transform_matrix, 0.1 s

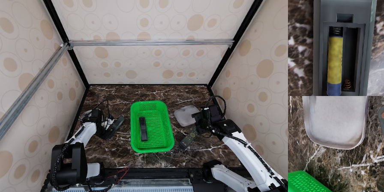R 253 -255 191, 58 4 -81, -77 -29 -57, 72. L 239 306 52, 21 -9 -97, -46 -89 -2, 16. Camera -129 65 881, 65 -1 -76, -1 -100 1
right matrix: 0.258 -0.771 0.582 0.253 -0.956 -0.292 0.036 -0.255 0.142 -0.565 -0.813 0.191; gripper: 0.072
left matrix: 0.863 -0.461 0.206 0.239 -0.453 -0.887 -0.085 0.306 0.222 -0.020 -0.975 0.052; gripper: 0.016

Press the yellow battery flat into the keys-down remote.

right matrix: 0.259 -0.771 0.582 0.253 -0.955 -0.293 0.037 -0.255 0.142 -0.566 -0.812 0.191
left matrix: 0.822 -0.500 0.274 0.258 -0.484 -0.866 -0.128 0.301 0.301 -0.028 -0.953 0.052; gripper: 0.005
